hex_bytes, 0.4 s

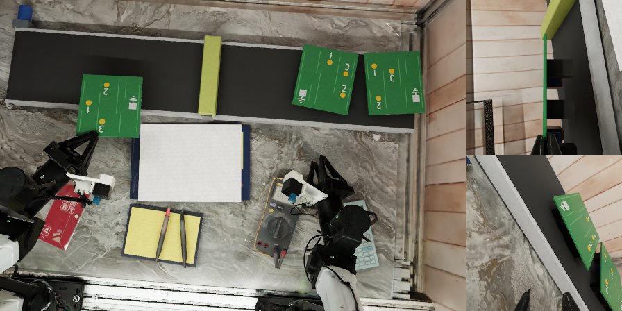R 183 896 82, -12 38 92, 54 -75 38, 26. L -309 832 134, 60 26 76, -13 96 -23, 3. Camera 981, -1 99 11, 100 1 0

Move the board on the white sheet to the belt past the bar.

79285985B7EE857782B515B28117B882081B7FEFFF
